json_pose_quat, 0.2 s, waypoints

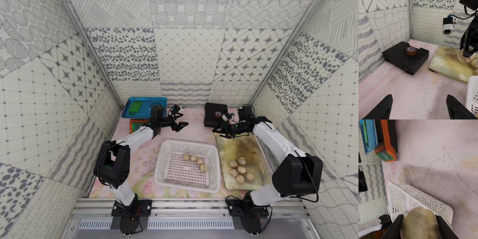R 355 -170 187, 23 71 -67, -3 -68 -74, 43. L 427 28 221, 37 -89 -26, -92 -39 1, 75. Camera -46 60 799, 63 0 -77, 0 -100 0
{"right": {"position": [0.355, -0.170, 0.187], "rotation": [0.397, -0.911, 0.061, -0.097], "gripper": 0.043}, "left": {"position": [0.427, 0.028, 0.221], "rotation": [0.339, 0.665, -0.436, 0.503], "gripper": 0.075}}

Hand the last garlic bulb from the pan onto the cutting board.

{"right": {"position": [0.291, -0.243, 0.181], "rotation": [0.275, -0.956, 0.078, -0.066], "gripper": 0.037}, "left": {"position": [0.420, 0.030, 0.214], "rotation": [0.344, 0.666, -0.439, 0.494]}}
